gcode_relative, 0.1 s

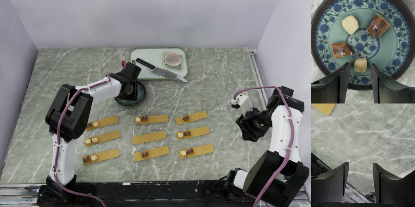R 190 -368 129, 25 29 -92, 74 -67 -1, 40. L 420 94 25, 53 0 -85, -2 -100 -1, 36. Camera -179 6 955, 52 -3 -85, -2 -100 3

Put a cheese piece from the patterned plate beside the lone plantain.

T1 G91 G1 X0.0 Y0.0 Z0.0 A0.0 B0.0 C0.0 S39.6
T2 G91 G1 X0.0 Y0.0 Z0.0 A-0.1 B-0.1 C0.0 S30.1
